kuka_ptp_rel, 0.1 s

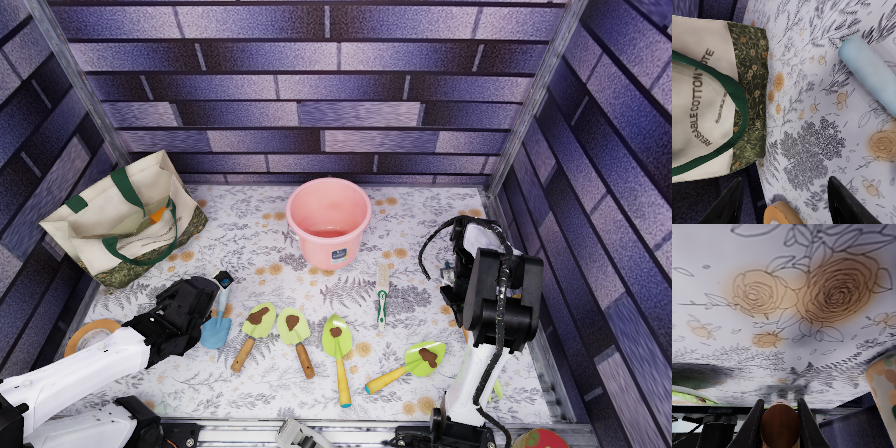R joints -11 111 76 -78 11 -20, 249 -385 51, -40 -11 -91, 19 -98 4, 22. L joints -32 63 29 -18 -46 31, 281 274 111, 74 39 -55, -34 -48 -81, 59. Camera -142 -85 881, 64 1 -77, 1 -100 0

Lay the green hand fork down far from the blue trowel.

R: PTP_REL {A1 0.05, A2 0.14, A3 -0.24, A4 0.38, A5 0.01, A6 0.07}
R: GRIP(0.0)
L: PTP_REL {A1 0.14, A2 0.01, A3 -0.10, A4 -0.11, A5 -0.17, A6 0.85}
L: GRIP(59.7)
